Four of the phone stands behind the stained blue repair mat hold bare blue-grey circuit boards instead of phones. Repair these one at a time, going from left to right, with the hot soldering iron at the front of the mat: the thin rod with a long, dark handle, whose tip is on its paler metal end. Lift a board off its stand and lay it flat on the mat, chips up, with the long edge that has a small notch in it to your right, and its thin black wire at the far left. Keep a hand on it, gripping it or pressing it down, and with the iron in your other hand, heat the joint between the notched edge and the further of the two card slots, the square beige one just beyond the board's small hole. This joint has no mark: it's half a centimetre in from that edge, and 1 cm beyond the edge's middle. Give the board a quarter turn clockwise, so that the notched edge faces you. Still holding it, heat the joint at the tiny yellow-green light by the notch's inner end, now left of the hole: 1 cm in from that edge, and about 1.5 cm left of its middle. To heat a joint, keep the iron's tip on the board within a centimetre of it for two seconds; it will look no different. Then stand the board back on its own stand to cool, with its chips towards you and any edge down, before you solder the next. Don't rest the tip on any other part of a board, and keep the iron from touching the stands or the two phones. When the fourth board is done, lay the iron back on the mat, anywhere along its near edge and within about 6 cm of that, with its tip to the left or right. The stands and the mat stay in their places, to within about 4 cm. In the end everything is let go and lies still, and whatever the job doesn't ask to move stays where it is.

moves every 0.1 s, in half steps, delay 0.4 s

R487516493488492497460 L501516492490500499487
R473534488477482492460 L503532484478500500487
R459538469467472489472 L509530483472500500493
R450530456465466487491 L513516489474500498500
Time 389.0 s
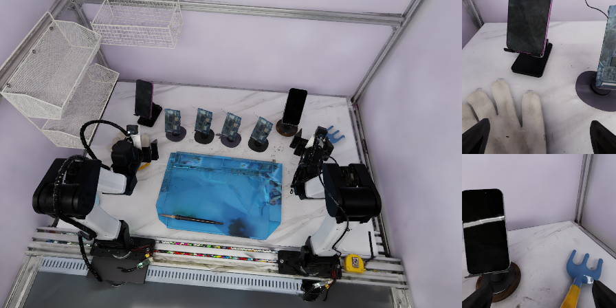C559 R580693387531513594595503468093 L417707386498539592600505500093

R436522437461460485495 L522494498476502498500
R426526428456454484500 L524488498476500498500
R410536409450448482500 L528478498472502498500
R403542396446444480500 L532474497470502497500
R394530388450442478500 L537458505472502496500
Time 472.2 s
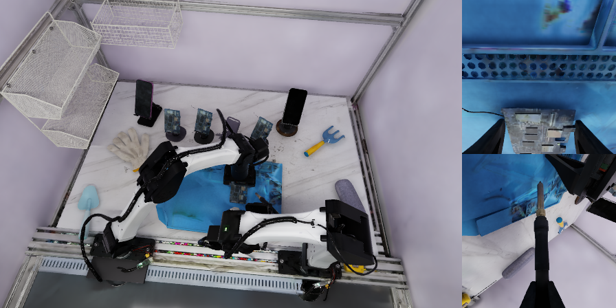C559 R533689316547560565484434573011 L511720346503600496600496492062

R470518503502500520490 L487504491497500506500
R476514502501500516490 L487504491497500506500
R482510502501500512490 L487504493497500506500
R490506501501500508490 L492504495
R496504500 L496504498
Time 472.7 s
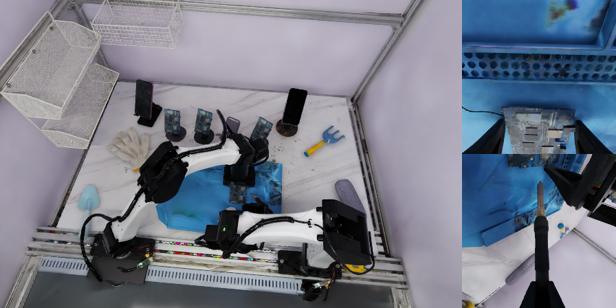C559 R529692316543563565487433573011 L510721345502600496600497493062

L498504498
hold
R504498500
R504498500
R504498500
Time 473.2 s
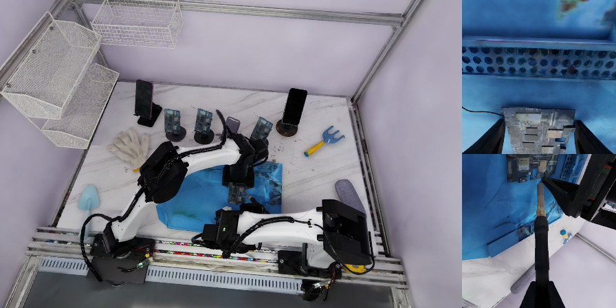C559 R527693316539565565491432573011 L509721345500600494600499493062

R504498500
R504498500
R504498500
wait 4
R494502504500498500490 L500502500
R487504509500494502490
R485510513500496504490
R483514517502498506490
R487516517502500506490
R489516515502502506490
R491516513504500504490
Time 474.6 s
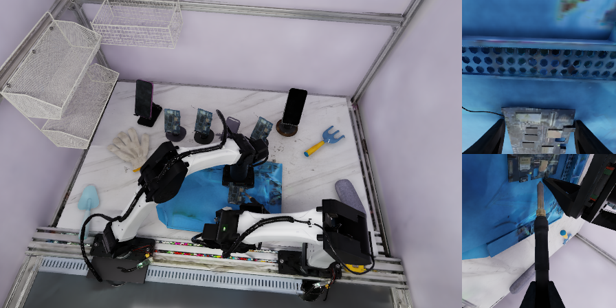C559 R527694317539565565489433573011 L509721345500600494600500493062

R493516511504500502490
R495514508
R495512506504500500490
R493508507
R491508507
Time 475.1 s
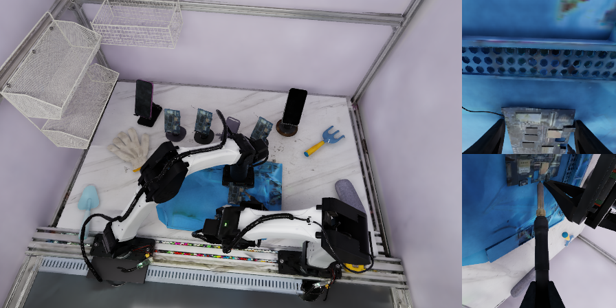C559 R527696318540566564491433574011 L509721345500600494600500493062

R491508507
R491508507
R491508507
R493504507
R492500505
R492498505
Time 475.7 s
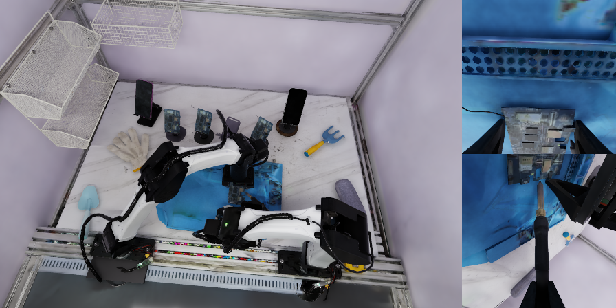C559 R528696319540566564491433574011 L509721345500600494600500493062

R492498505
R494498504
R494496502
R494496502
R494496502
